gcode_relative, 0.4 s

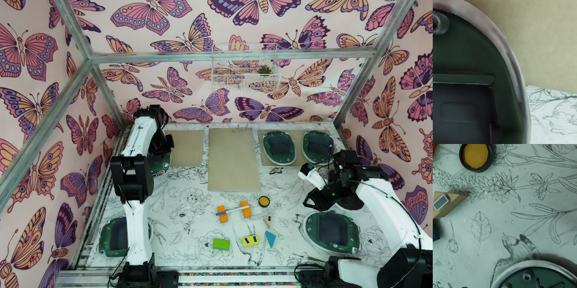R 227 -254 145, 17 36 -92, 59 -78 -20, 44. L 465 289 105, 5 -8 -100, 26 -96 10, 20. Camera -116 61 883, 63 1 -77, -1 -100 -2

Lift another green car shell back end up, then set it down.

T1 G91 G1 X3.6 Y-52.0 Z-15.3 A-0.5 B-4.0 C9.6 S43.8
T2 G91 G1 X40.6 Y28.7 Z-11.7 A4.0 B-5.6 C-7.7 S0.0
